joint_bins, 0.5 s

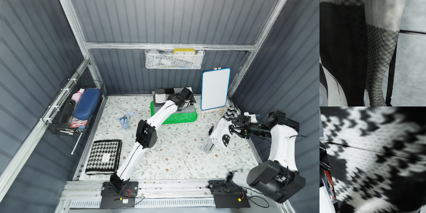R joints -36 72 72 -83 -59 9, 248 -304 271, 55 67 -50, -33 -37 -87, 50. L joints -42 144 149 -60 -31 55, 504 -30 160, 69 6 -72, -72 -3 -69, 9. Camera -131 90 864, 65 -1 -76, -1 -100 1

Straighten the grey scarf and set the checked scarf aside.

128 128 128 128 128 128 111 128 127 126 129 128 128 0
